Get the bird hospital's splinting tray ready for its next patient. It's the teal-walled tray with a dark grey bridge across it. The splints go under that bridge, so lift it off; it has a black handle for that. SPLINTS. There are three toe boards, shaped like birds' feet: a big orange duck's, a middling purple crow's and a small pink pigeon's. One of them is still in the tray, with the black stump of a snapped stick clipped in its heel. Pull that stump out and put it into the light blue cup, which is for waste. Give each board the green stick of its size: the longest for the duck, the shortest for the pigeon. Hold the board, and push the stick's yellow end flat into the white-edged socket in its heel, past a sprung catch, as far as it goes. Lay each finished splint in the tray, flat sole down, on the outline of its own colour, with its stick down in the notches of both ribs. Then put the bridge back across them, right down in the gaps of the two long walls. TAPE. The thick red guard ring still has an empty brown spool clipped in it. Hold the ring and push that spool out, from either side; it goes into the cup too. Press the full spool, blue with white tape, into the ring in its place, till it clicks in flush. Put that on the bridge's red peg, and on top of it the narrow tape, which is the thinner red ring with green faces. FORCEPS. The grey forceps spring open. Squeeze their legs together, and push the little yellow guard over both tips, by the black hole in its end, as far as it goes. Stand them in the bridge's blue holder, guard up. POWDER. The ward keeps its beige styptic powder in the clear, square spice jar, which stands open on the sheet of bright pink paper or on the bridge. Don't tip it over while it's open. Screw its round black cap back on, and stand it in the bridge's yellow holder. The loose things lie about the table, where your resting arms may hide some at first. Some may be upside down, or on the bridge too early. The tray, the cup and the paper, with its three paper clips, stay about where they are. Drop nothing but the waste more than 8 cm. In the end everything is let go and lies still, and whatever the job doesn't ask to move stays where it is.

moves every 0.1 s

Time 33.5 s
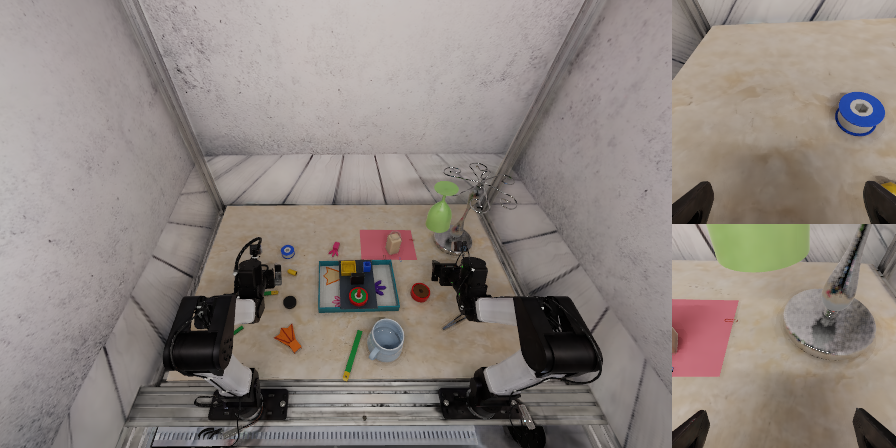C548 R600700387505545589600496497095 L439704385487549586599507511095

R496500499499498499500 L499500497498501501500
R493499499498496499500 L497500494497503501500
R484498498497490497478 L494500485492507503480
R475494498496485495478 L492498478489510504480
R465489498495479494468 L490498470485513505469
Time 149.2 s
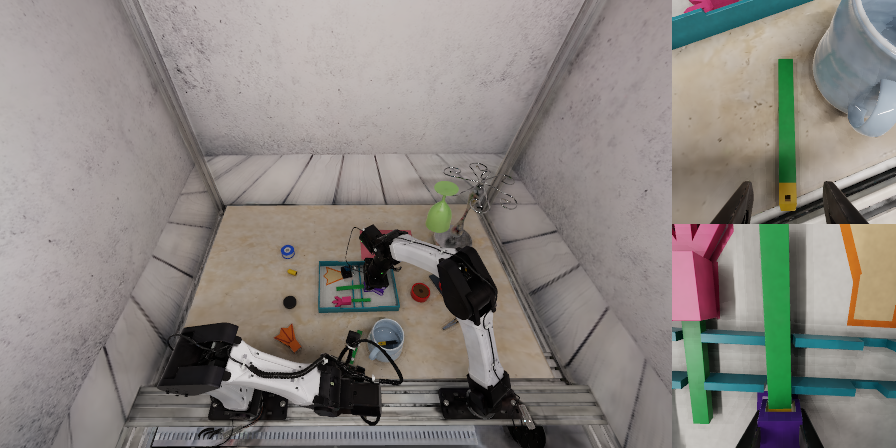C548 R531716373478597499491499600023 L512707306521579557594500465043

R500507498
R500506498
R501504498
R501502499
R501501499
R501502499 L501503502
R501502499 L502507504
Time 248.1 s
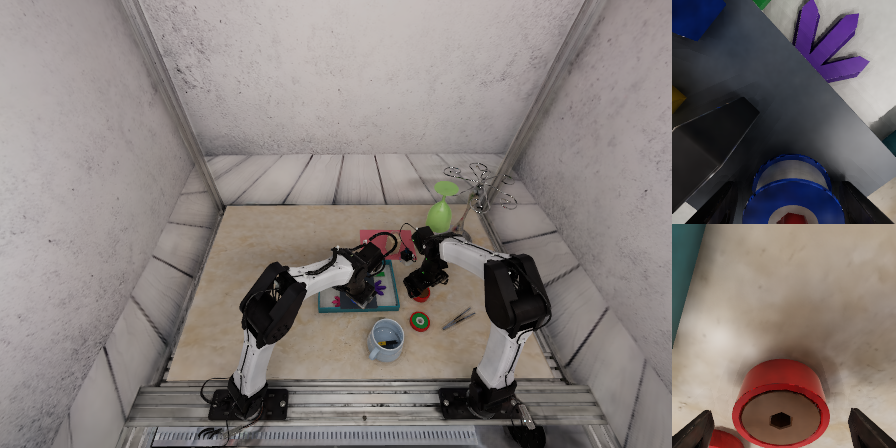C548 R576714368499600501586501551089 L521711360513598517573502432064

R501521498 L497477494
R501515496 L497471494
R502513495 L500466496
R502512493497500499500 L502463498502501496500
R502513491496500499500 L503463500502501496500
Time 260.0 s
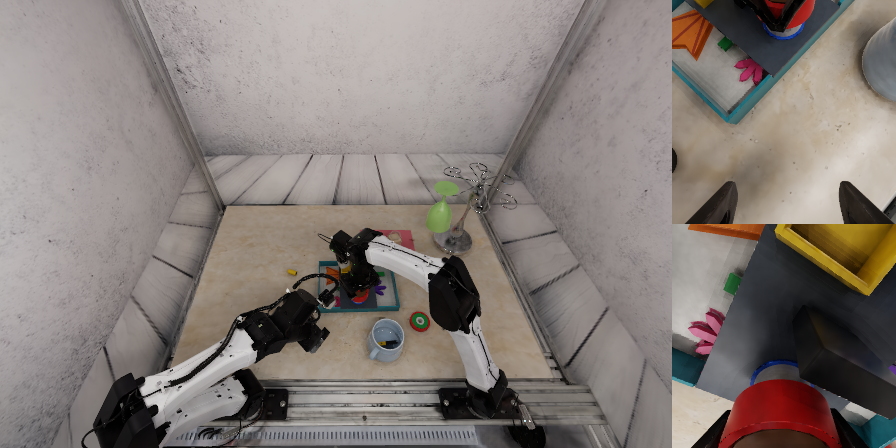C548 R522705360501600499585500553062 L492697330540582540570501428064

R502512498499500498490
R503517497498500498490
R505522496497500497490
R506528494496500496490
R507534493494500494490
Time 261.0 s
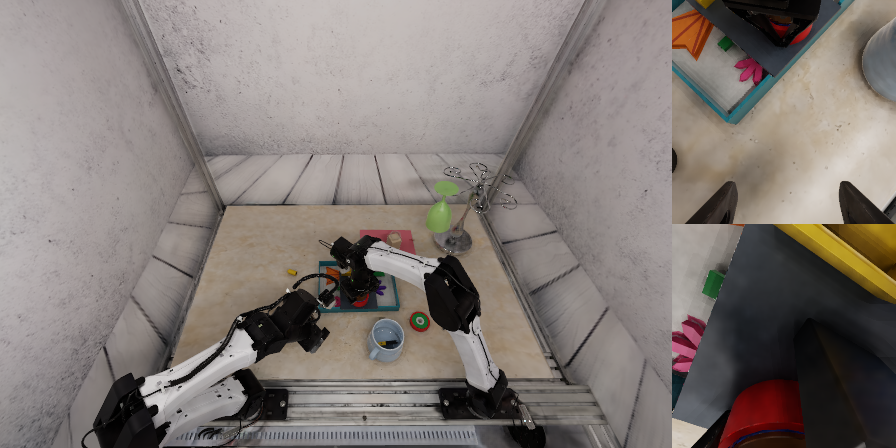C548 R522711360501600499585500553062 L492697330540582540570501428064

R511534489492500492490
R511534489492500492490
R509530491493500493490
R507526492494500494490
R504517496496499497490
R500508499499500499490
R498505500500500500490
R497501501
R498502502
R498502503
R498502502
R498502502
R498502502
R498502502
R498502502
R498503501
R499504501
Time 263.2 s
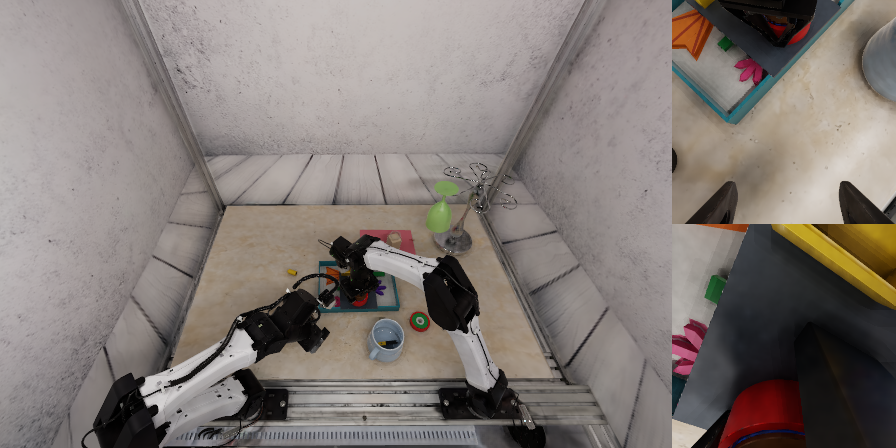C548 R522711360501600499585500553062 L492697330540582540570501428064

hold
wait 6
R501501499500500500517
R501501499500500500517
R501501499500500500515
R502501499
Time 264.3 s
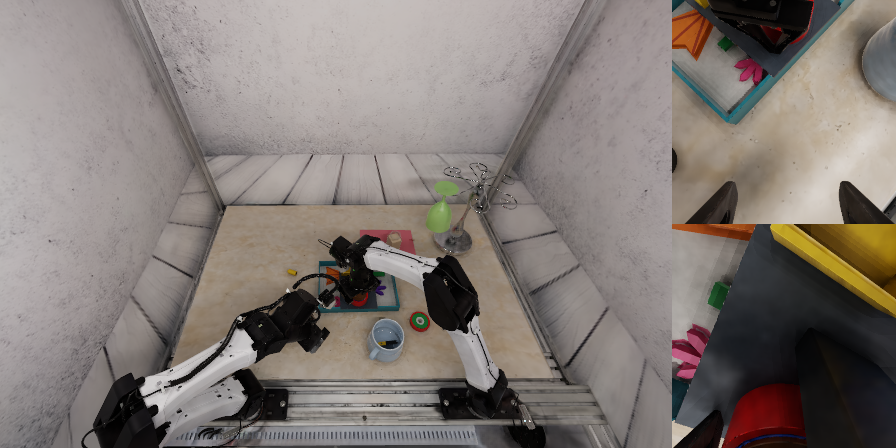C548 R521712360500600500585500553077 L492697330540582540570501428064

R502501498
hold
R501499499
R501497499
R501488499
R501479499
R503464499
R503452501
R503458500
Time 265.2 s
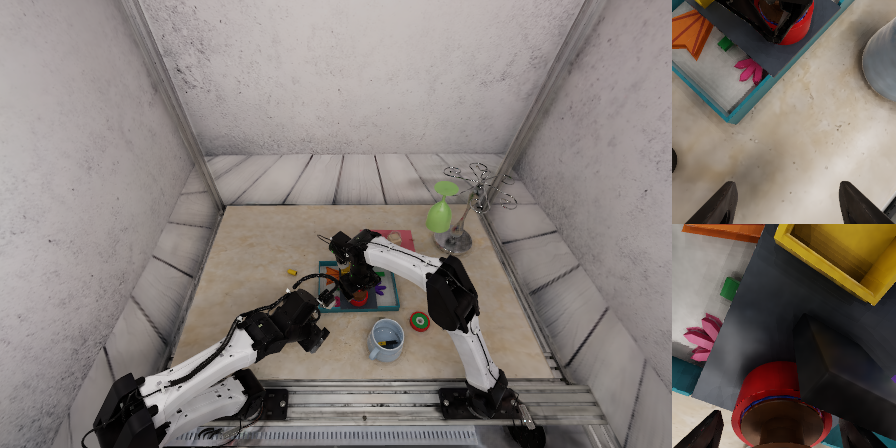C548 R521705361501600499585500553077 L492697330540582540570501428064

R512457497500499501513
R521455496500499500513
R522452498501499501506
R528450499503499503500 L502500501
R533453496503499503500 L503499503
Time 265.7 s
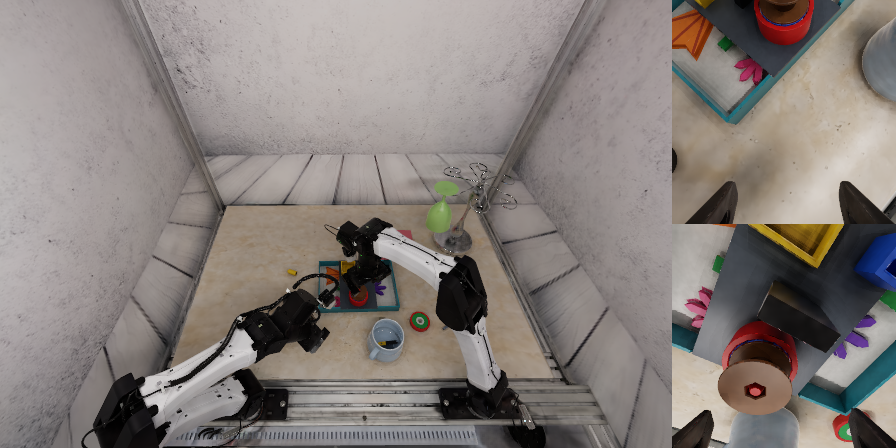C548 R528695360502600498585500552090 L492697330540582540570501428064

R539457493503499502500 L504499504499500501500
R544468489 L511496511497500503514
R545478486 L519491518496499504514
R545484485 L524485524496499503507
R540491487502498502500 L528483527495499504500
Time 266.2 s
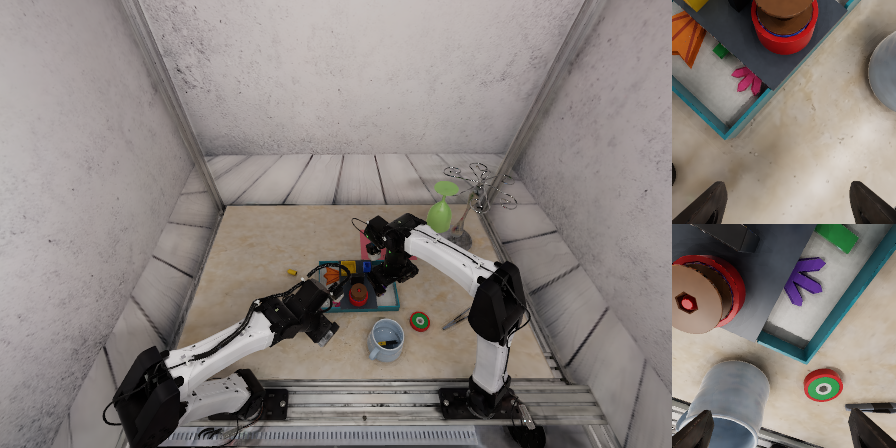C548 R546687355502600496586500550090 L497697335535587535570501428077

R537497488503498503500 L529484528494499506500
R536502487504498503500 L531485530492499507500
R522499493505497503500 L521491519494499505500
R518503495505497503500 L518493516493498506500
R519509494506497503500 L518493516491498508500
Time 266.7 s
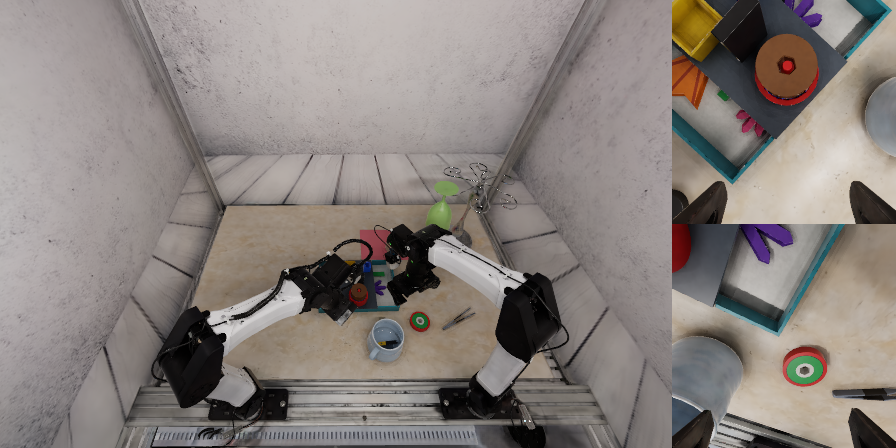C548 R559692349502600496587500550090 L507692345528591529570501429077

R524515489505498502500 L525491522490498509500
R519508493505498503500 L519494516492499507500
R511505500506498504500 L511498509492499507500
R508506502506497503500 L507499504492499507500
R509509499505498502500 L509498507492499506500
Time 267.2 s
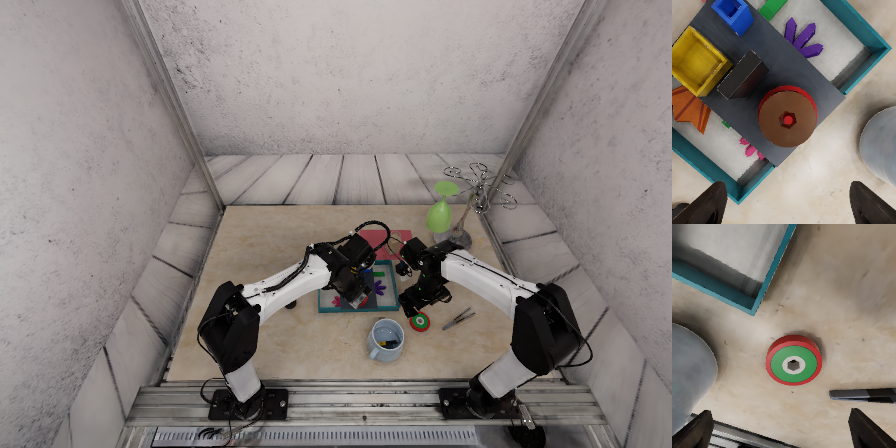C548 R567699343502600496587501550090 L516689353521595523570501429077

R508507499505498502500 L509499506493499506500
R506503501505498503500 L506500503494499505500
R504500503505498503500 L504501502494499505500
R502497504505498502500 L502502500495499504500
R502497503504498502500 L503502500496499503500
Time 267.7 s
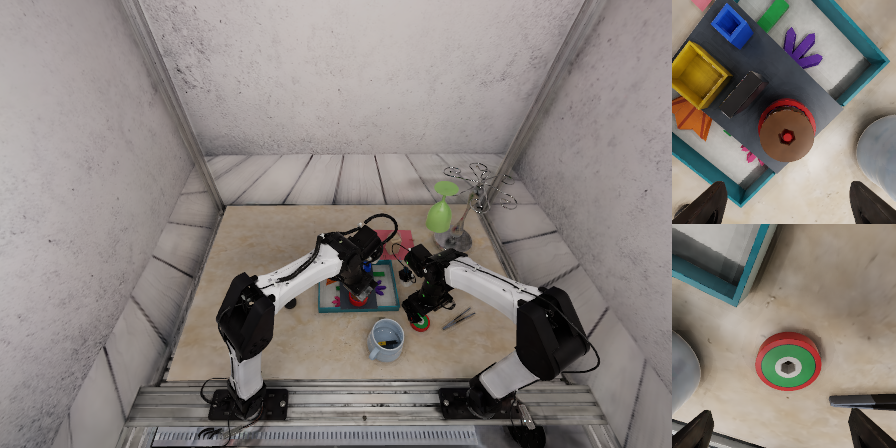C548 R569703342501600497586501550090 L519688356518597519571501429077

R502498502504499502500 L503502500496499503500
R504499501504499501500 L504501502496498503500
R504500500504499501500 L506501504496498503500
R502497502504499501500 L504502501496499503500
R501495504504499502500 L501503499497499502500
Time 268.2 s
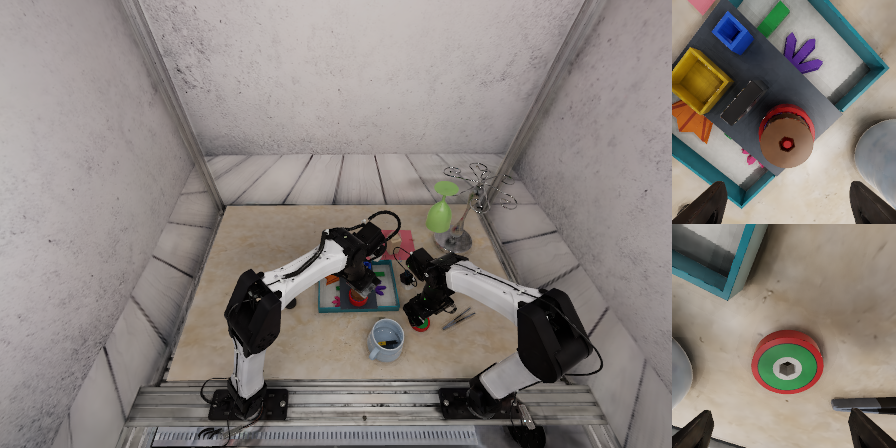C548 R570706341501600497586501550090 L520687358516597517571501429077

R500493505504499502500 L500504497497499502500
R500493504503499502500 L500503498497499502500
R500493503503499501500 L500503498497499502500
R501493503503498501500 L500503498
R501494502503499501500 L501503499
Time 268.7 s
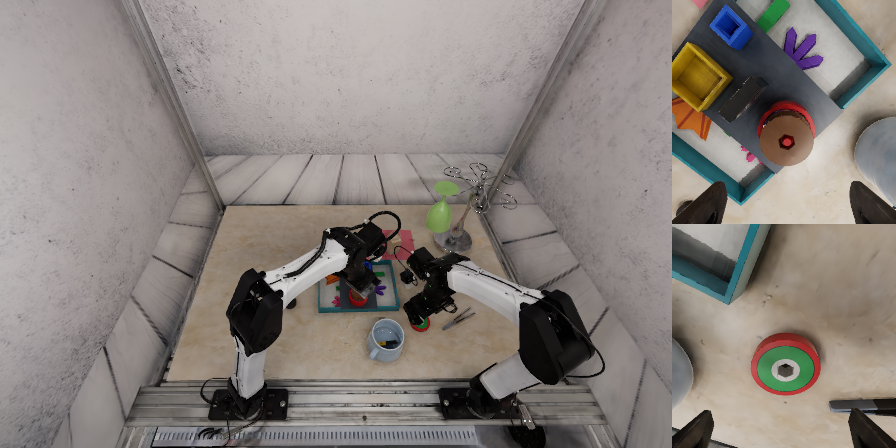C548 R570705342500600499586501551090 L520688357514598516571501430077

R500496502 L501502499
R500498501
hold
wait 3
R500504500 L501504501
R500509500 L501508502
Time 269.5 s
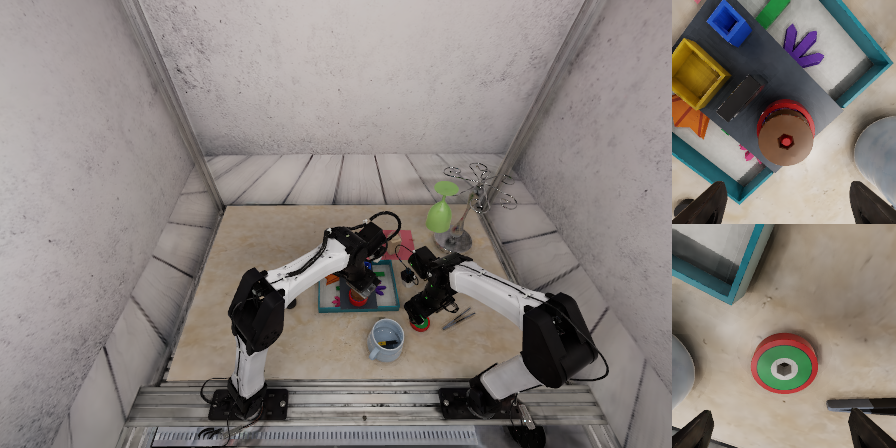C548 R570704342499600501586500551090 L520688357514598515572500430077

R501519500 L503518504
R501526500 L504526505
R501523501 L503526503
R499522503 L502525503
R498520504 L503521503
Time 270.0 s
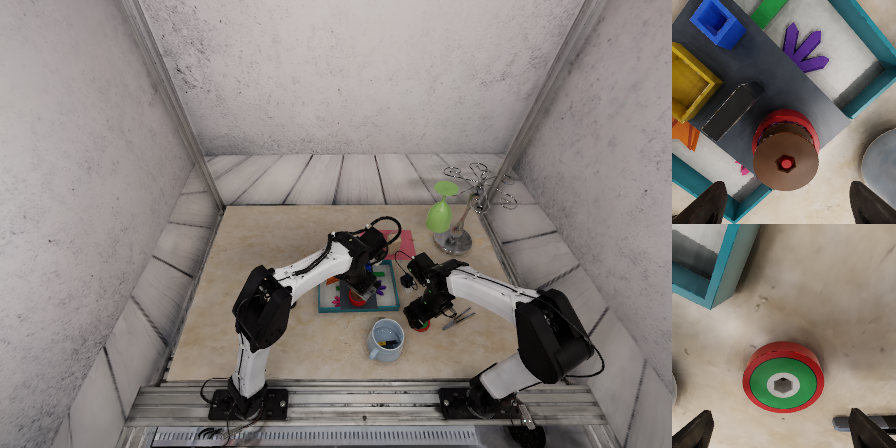C548 R571711341499600500586500551090 L521695358514598514572500430077

R499520503 L502519503
R500518502 L501519502
R500513501 L501515501
R500512501 L500514501
R500513500 L500514501
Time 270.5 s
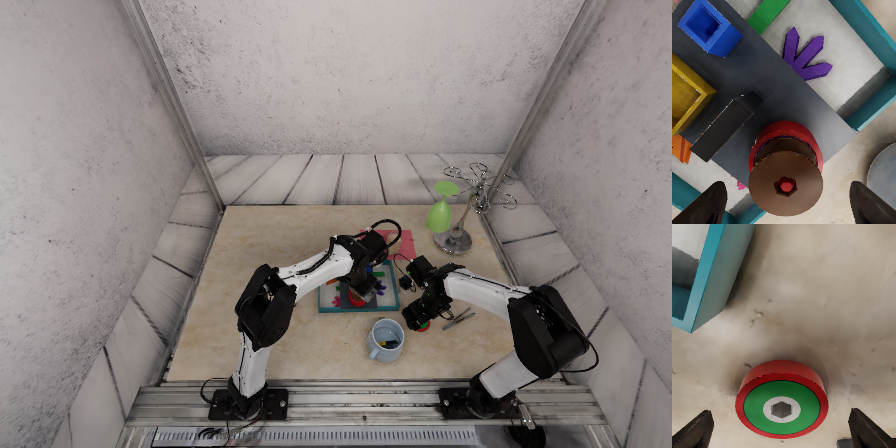C548 R571715342499600501586500551090 L522698359514598515572500430077

R500515499 L499516500
R501514498 L499516500
R501512499 L499514500
R501510499 L499512499
R500508499 L498510499
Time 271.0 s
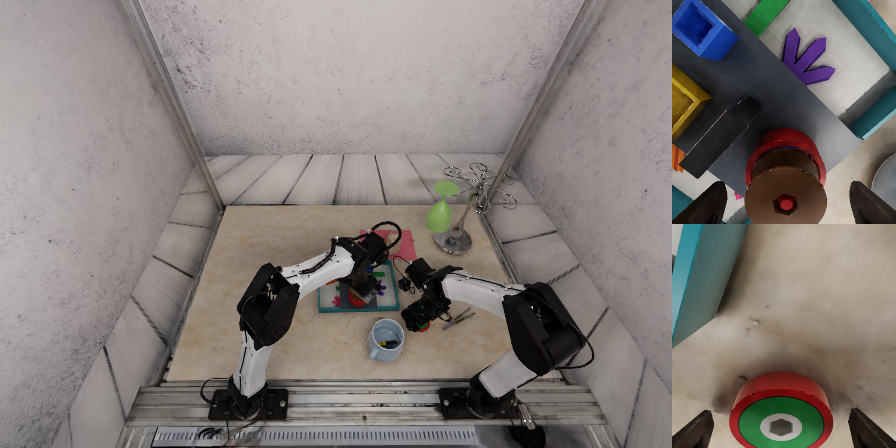C548 R570718342499600501586500551090 L523701360515598515572500430077

R501507498 L497509498
R501506497 L497509498
R501506497 L497509498
R501506497 L497509498
R501506497 L497507498
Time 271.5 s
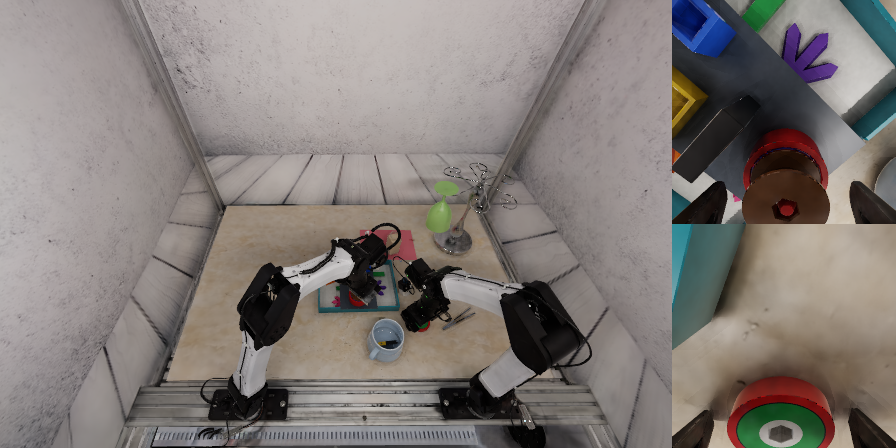C548 R570719342499600501586500551090 L523703360514598515572500430077

R501503498498500499460 L498504499500500500460
R500501499499500500460 L499501500500500500460
R500500500500500500460 L500499501501500499460
R500500500500500500460 L500498501501500499460
R500500500500500500460 L500499501501500499460
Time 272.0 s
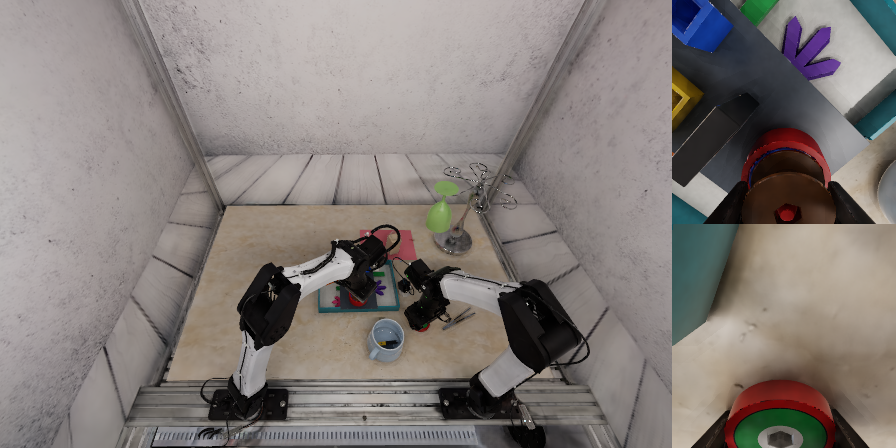C548 R571719342499600500586500551062 L522704359514598515572500430049

R500500500500500500460 L500499501501500499460
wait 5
R500495500 L500495501
R500491500 L500492501
R501477500 L500481501
R503463501 L500471500
R512450507 L501456498
R522444511 L502445496
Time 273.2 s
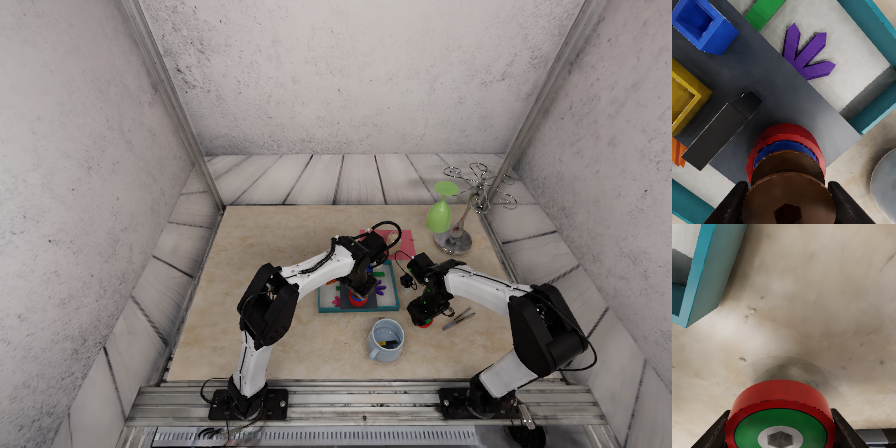C548 R573711344500600500587500550062 L523699360513598514572500430049

R535450510 L507444483
R542457508 L511448470
R534469503498496499490 L513463457
R522477501499495499490 L515473453
R513482500500494500490 L515479456
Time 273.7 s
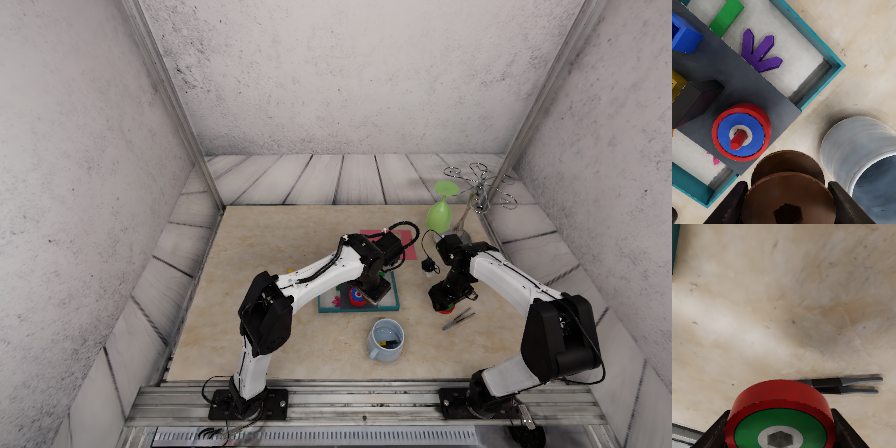C548 R586700348500600499587501548062 L530688348515598513570499428049

R507486500501496500490 L513487460501497500490
R504487502502497500490 L512494462501496500490
R500488502503498500490 L510498464502496500490
R500489503503499500490 L506496474503496500490
R500489503503499501490 L507494481504496498490
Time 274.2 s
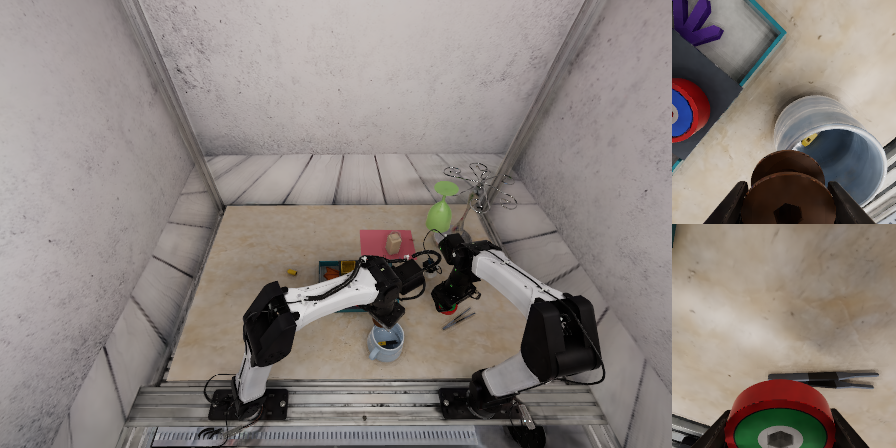C548 R587699347500600497586501551062 L536691332512599511570499428049

R500489504503499501490 L507493487504496497490
R499490503503499501490 L506494488504497497490
R500493502 L505494490504497497490
R500497500 L505493490504498497490
L504492492504499497490
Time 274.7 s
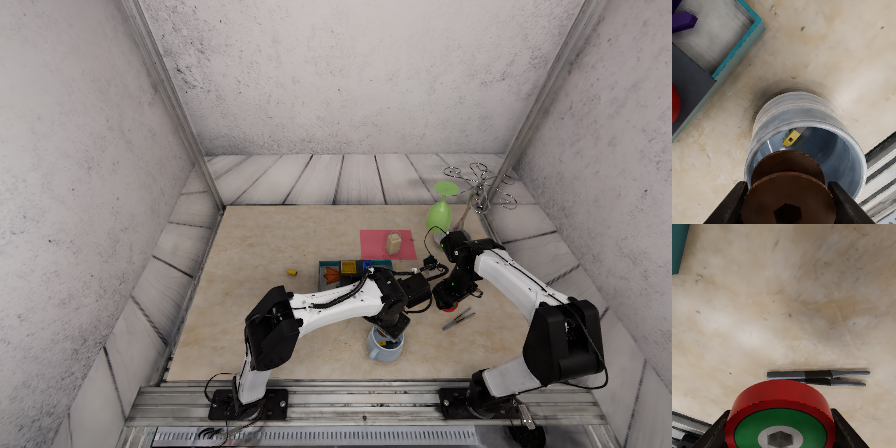C548 R587696348500600500586500552062 L539694327512599511571499430049

L502490496504499497490
L502490497504499498490
L502490497504499498490
L502491495504499498490
L502493495504499498490
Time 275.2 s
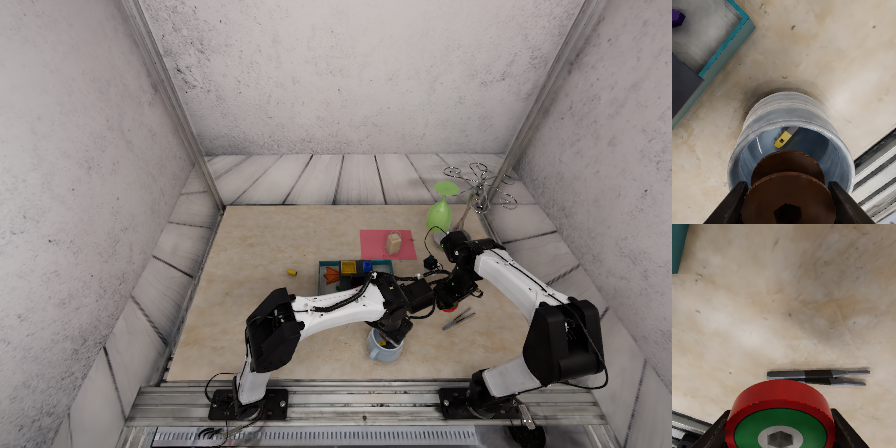C548 R587696348500600500586500552062 L540695325513598512572499430049

L500492497503499499490
L499490500503499498490
L499489502503500498490
L499489502503500498490
L498489502503500499490
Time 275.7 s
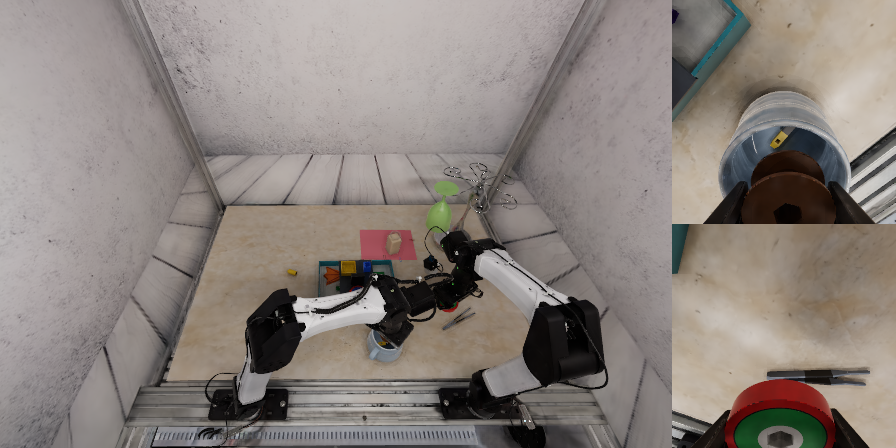C548 R587696348500600500586500552062 L541696324513598512572499431049

L498489501503500499490
L498489501503500499490
L498490501
L498493500
L499497499
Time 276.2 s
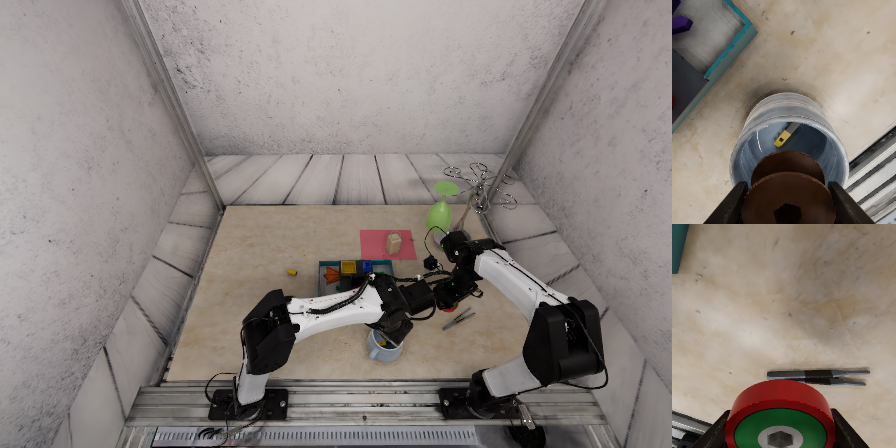C548 R587696348500600500586500552062 L540693325514598515572500431049

hold
hold
hold
hold
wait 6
L501500501500500500524
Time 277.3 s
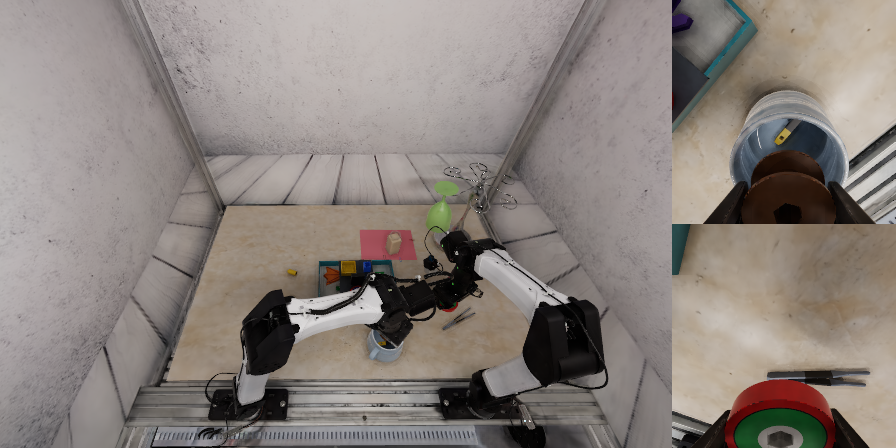C548 R587696348500600500586500552062 L540693324514598515572500430050

L501501500500500500524
L500501500500500500521
L500502500
hold
L500502500
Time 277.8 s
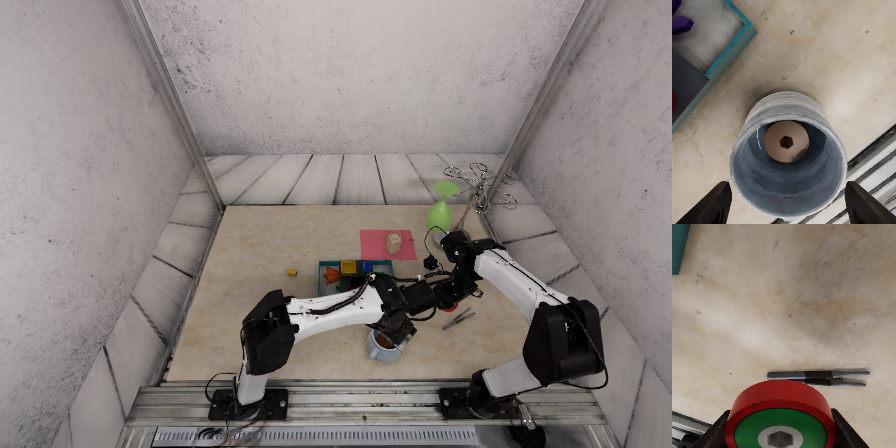C548 R587696348500600500586500552062 L540692324514598515572500430071

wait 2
R495496501 L497496501500499500500
R490491502 L494490502501498500500
R479483503500498500490 L485484505502495499500
R469479503499496499490 L476477508504493498500
R469481500498496499490 L473474509505492497500
R467484499497497499490 L463479512506490498500
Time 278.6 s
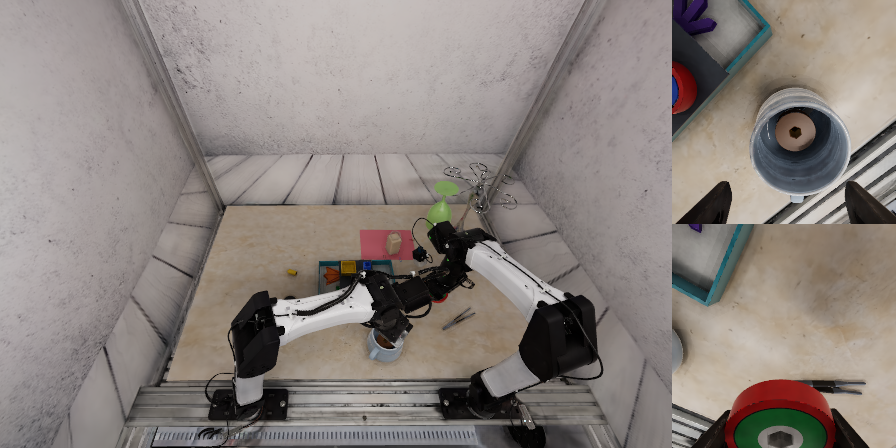C548 R577688352498600504583499556062 L536686325517597519575500434071

R467487498496498498490 L458487515506488499500
R462487499496497498490 L453493516506487500500
R472491498496499498490 L466495513505490499500
R473494498497499498490 L468495514506489498500
R470497498497498498490 L467497515507489497500
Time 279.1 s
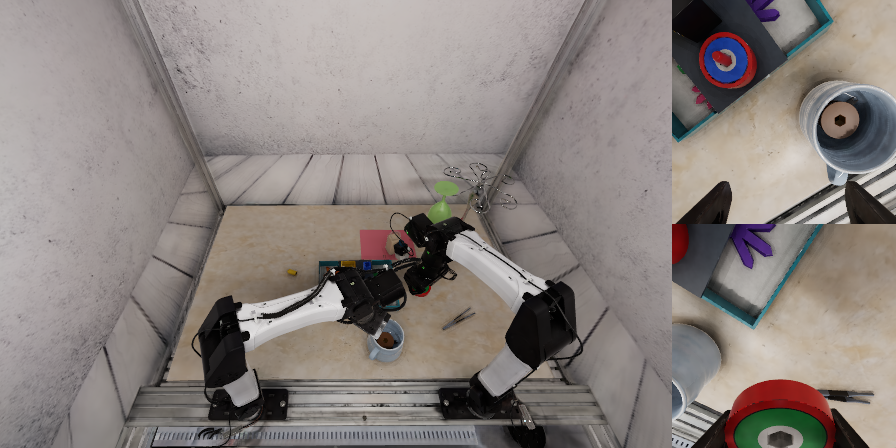C548 R565684354498600503580500560062 L523683329515595526582503443071

R461497500497496498490 L459500517508487497500
R469499500498497498490 L468498515507489497500
R470502501498498498490 L469499515507489497500
R469505500498498498490 L468503516508489497500
R461506503498497498490 L460508517508487498500
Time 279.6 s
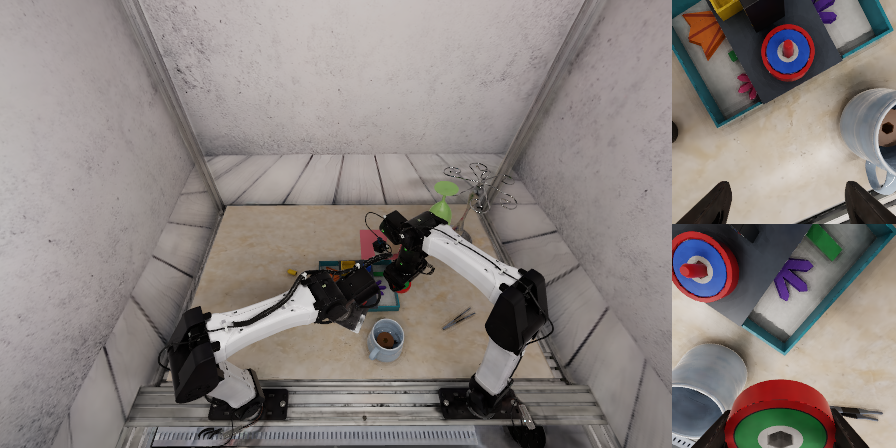C548 R549683356498600502576500565062 L508684334512593536590505457071

R469506501498497498490 L469504514507490498500
R471510501498497498490 L471504515508490497500
R470513501498497498490 L470508516508490496500
R463516503499496498490 L461513517508488497500
R470515500499497498490 L471508515507491497500
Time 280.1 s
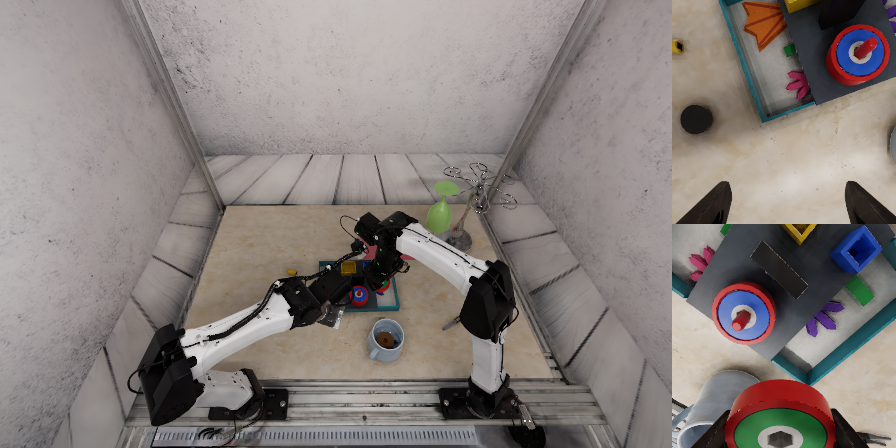C548 R535687359498600501572500569062 L493688339509590544596505471071

R474517500499497498490 L474508515508492497500
R475517502 L472512516508492497500
R469520505500497499490 L463518517509490498500
R476517502 L474511514507493499500
R483515500 L477511514508494498500
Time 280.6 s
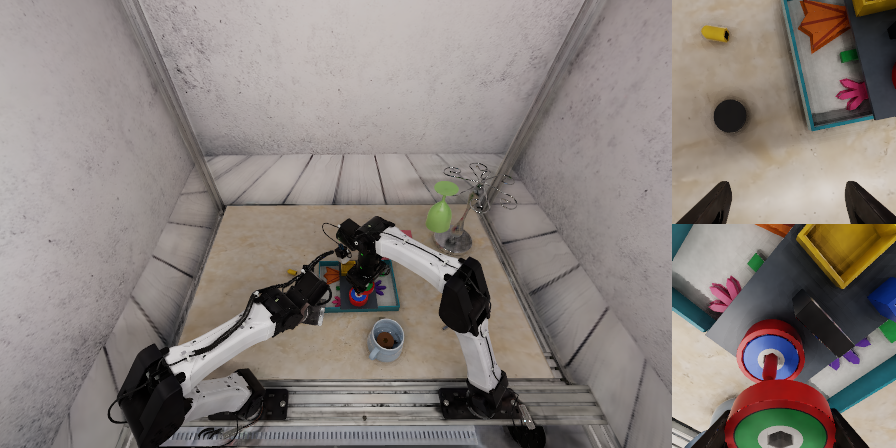C548 R525693360499600500569500572062 L482694343505586550599503484071

R489510499 L476514516509494497500
R490509501501499500490 L469520515508492498500
R490509500 L477514513507494498500
R493508499 L486510513507497498500
R495507498 L489509512507498498500
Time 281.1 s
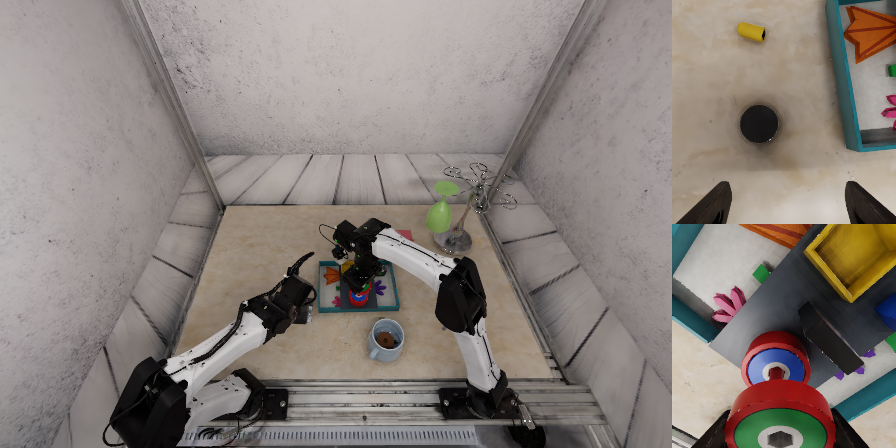C548 R523695361499600501569500572062 L472700347501583556600503494071

R496506497 L487511510506497498500
R496506497 L489510509506498498500
R496506497 L492507508505499498500
R497505497 L494505507505500498500
R499503499 L497503506504500498500
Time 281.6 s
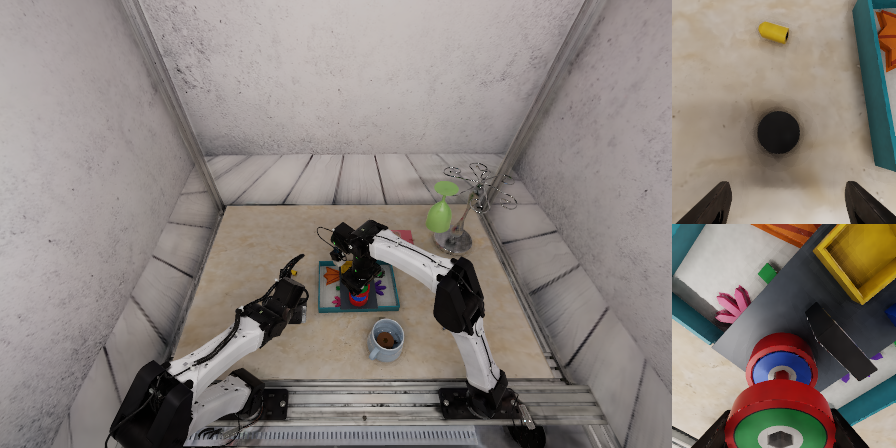C548 R522696360499600500568500573062 L467704349499581559600502499071

L498504504503500498500
L497505504503500498500
L495508503
L495508503
L498505502
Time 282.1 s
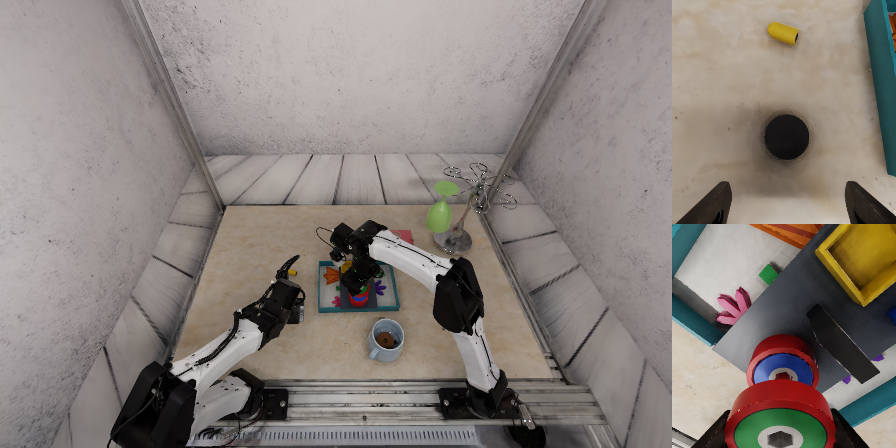C548 R522696360499600500568500573062 L465706350499580560600501501071

L501502502
L501502501
L501503500
L500503500
L500503500
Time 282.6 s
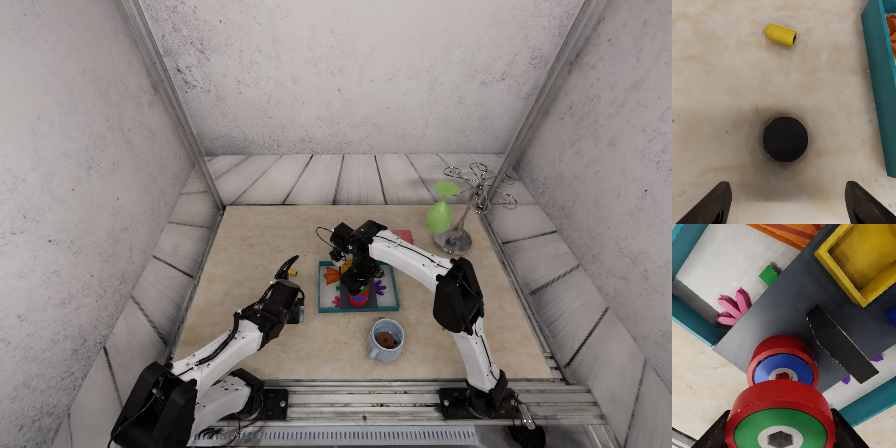C548 R522696360499600500568500573062 L465707350500579561600501500071

hold
hold
hold
hold
hold
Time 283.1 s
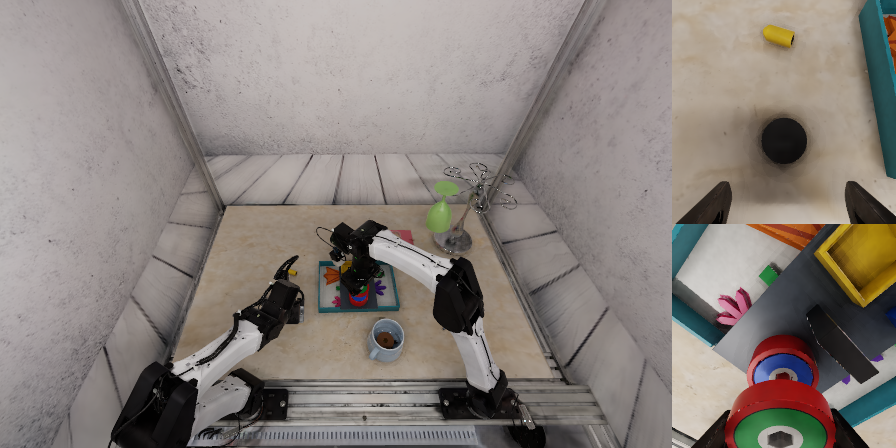C548 R522696360499600500568500573062 L465707350500579561600500499071

hold
R500501500
R500503499
R500505499499500499490
R500508499498500498490
R501510499498500498490
R501511499498500497490
R501509499
R501508499
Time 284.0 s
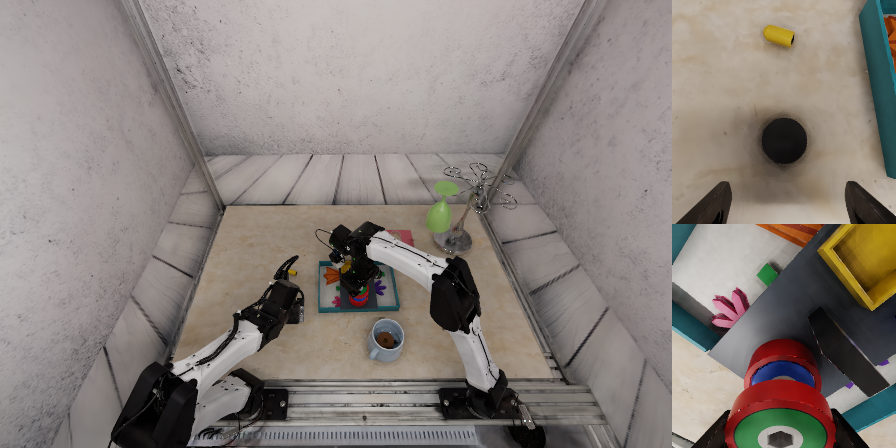C548 R522699360501600499568500573062 L465707350501579561600500499071

R501507499
R501507499
R501510499
R502513499500500500490
R503514498
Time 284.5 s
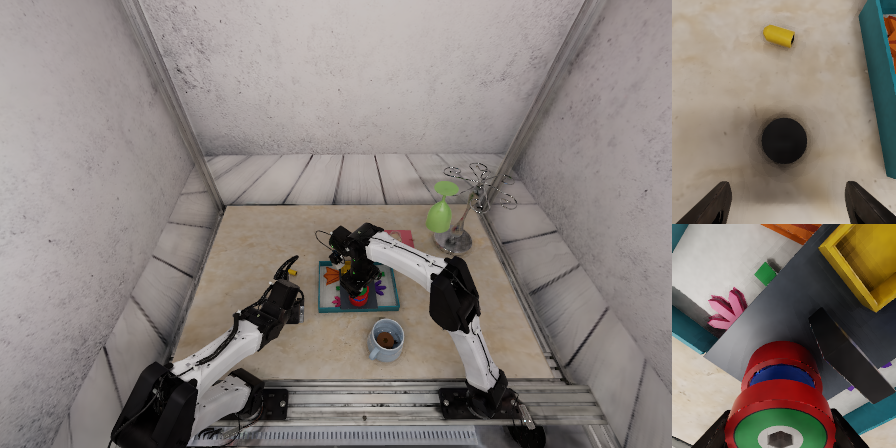C548 R522701360502600498568500573062 L465707350501579561600500499071

R502514498
R500510500501499501490
R500509500
R501508499501499502490
R501507499
